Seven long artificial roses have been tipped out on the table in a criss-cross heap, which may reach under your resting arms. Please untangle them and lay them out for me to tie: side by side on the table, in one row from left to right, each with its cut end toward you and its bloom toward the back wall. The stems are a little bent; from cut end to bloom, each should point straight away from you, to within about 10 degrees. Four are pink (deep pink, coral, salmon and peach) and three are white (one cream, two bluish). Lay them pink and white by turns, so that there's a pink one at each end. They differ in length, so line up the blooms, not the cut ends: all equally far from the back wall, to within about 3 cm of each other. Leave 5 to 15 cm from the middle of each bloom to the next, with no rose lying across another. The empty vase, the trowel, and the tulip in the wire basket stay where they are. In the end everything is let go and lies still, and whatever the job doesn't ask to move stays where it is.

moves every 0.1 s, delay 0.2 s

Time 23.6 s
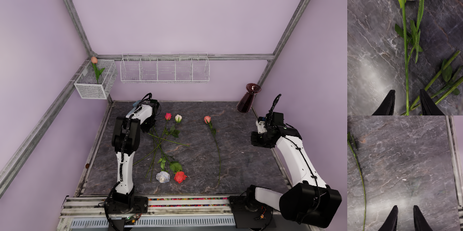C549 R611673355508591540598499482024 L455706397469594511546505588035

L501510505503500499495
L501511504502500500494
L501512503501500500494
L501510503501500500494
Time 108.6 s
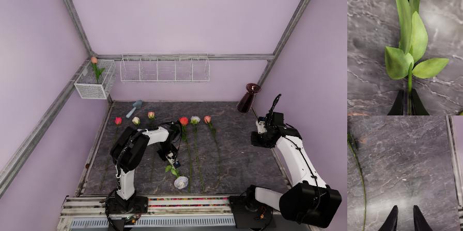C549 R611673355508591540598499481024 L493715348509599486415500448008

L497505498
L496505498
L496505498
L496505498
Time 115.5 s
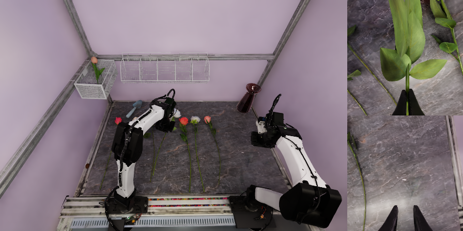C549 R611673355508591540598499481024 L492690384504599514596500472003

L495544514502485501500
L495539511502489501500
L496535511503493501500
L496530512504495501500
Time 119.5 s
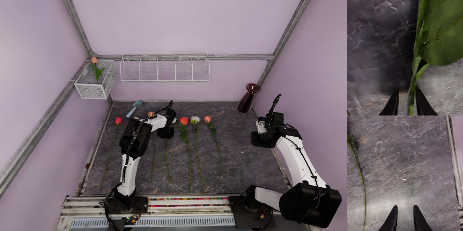C549 R611673355508591540598499481024 L490715389499599517600502492024

L500491499
L500481498
L491468500500497500511
L482454503500494499511
L471456510501490498506
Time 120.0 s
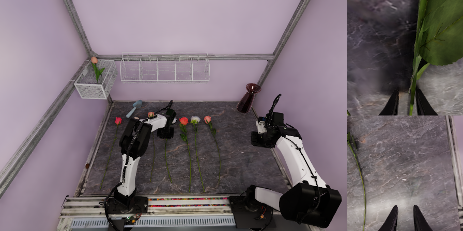C549 R611673355508591540598499481024 L489715388498599515600504492029

L467459516503489497500
L469466515503489497500
L482471511504493497500
L489474509504495497500
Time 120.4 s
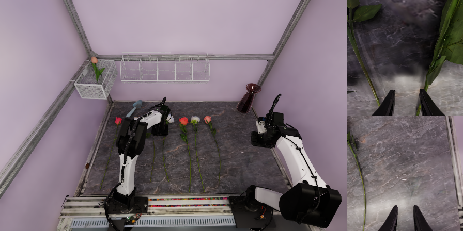C549 R611673355508591540598499481024 L477710392494599512600505505035

L492475509504496496500
L492476510504496496500
L491475512504496496500
L494476511504496496500
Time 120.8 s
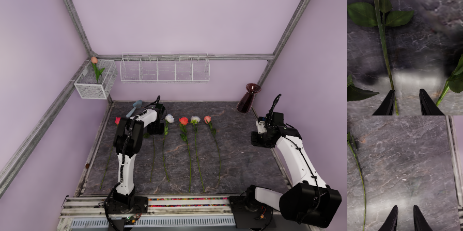C549 R611673355508591540598499481024 L472710392494599511599505510035

L497478510504497496500
L499481508504498496500
L498482507503498496500
L498482508503498496500
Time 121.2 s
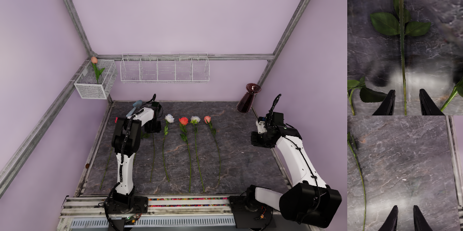C549 R611673355508591540598499481024 L469709394493599512599505514035

L500482507503498496500
L503482507503499496500
L505483506503500496500
L507483506503501497500
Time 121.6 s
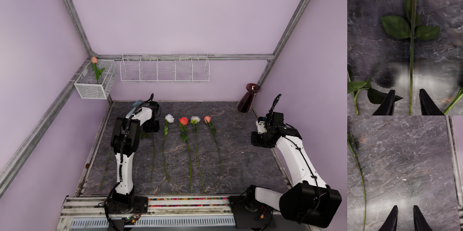C549 R611673355508591540598499481024 L466708395493599512598505517035

L507483505503501497500
L506483505503500496500
L506486504503501497500
L505489502502500497500
L504490502
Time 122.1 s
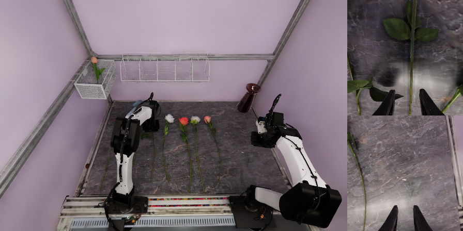C549 R611673355508591540598499481024 L467707396494599512599504517035

L503491502
L502492501
L501494501
L500496501
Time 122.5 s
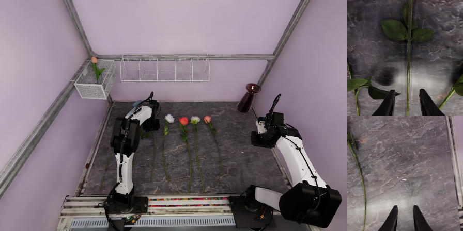C549 R611673355508591540598499481024 L468705396495599512599502517035

hold
hold
hold
L500507499
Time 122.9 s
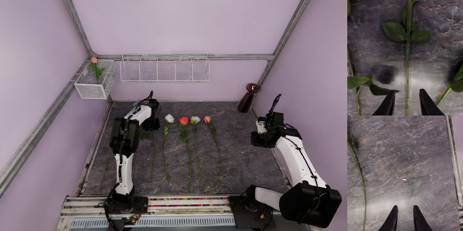C549 R611673355508591540598499481024 L468704396496599514599502517035

L500513499
L501519499
L501525497
L500527497499500501495
L500528498499500501495
L500527499499500500494
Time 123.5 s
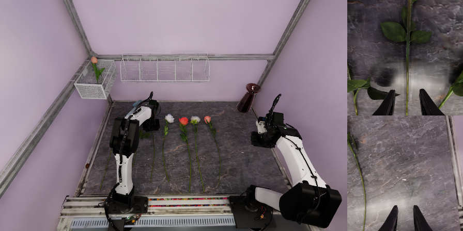C549 R611673355508591540598499481024 L468707396496599514598502517033

L500528498498500500494
L499528497497500501494
L500527496497500501494
L499527495496500501494
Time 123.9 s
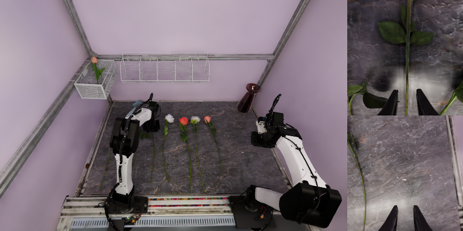C549 R611673355508591540598499481024 L468709397497599517598501517024

L499526494496500501494
L499525494496500501494
L499524493495500501494
L499523493495500501494
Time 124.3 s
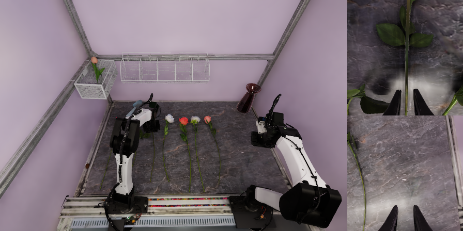C549 R611673355508591540598499481024 L468710397497598518598500517016

L499523493495501501495
L499523493495501501495
L499520493496501501495
L500512495497501501495
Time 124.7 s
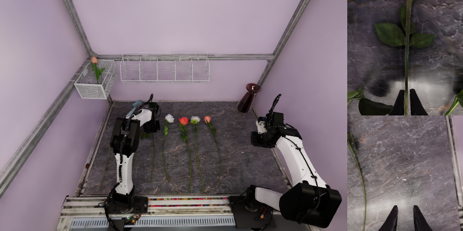C549 R611673355508591540598499481024 L468713397496599516598501518005

L500505497
L499503498
L499503498
L500495498499500500507
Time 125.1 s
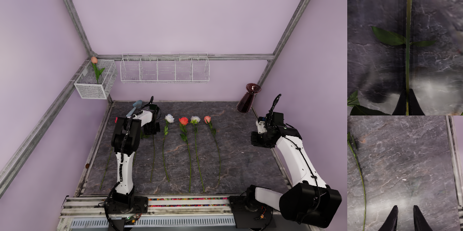C549 R611673355508591540598499481024 L468715396496599515598501517003

L500488498
L500471499
L500455500
L500458501
L500466501
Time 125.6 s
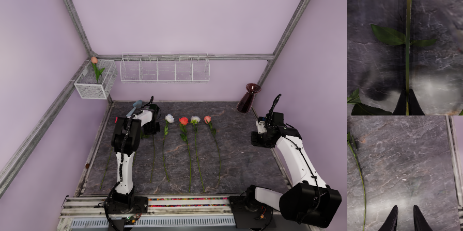C549 R611673355508591540598499481024 L468712395495599512598502517003

L500474500
L500476502504500499500
L501475505505500499500
L502477507506500499500
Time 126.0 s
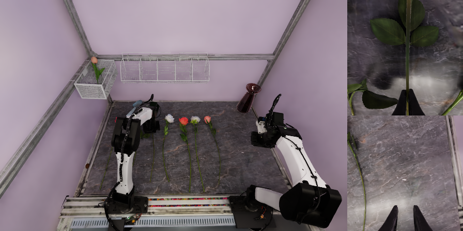C549 R611673355508591540598499481024 L467710394495599509598504517003

L502482507505500499500
L501491504503500500500
hold
L500503500
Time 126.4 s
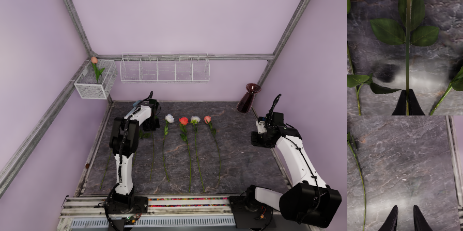C549 R611673355508591540598499481024 L468703396496599514598502517003

L499504500
L499503500
L499503500
L500503500
L500503500
L499503500
L499503500
L499503500
L500503492499501500500
L501503483499502500500
L501505468499504500500
L502502461500506500500
L504495468503506499500
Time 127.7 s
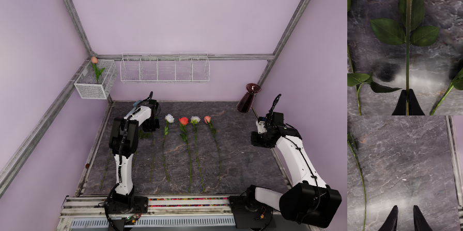C549 R611673355508591540598499481024 L467706391495599510599503517003

L505499484505505498500
L504508495505503498500
L503515497504502499500
L503515497503502499500
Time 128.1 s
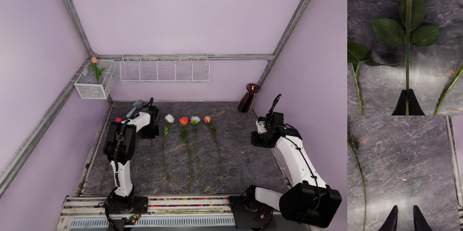C549 R611673355508591540598499481024 L467707382496599511599503513003

L504512498503502499500
L504509500502502499500
L503509499
L503511497
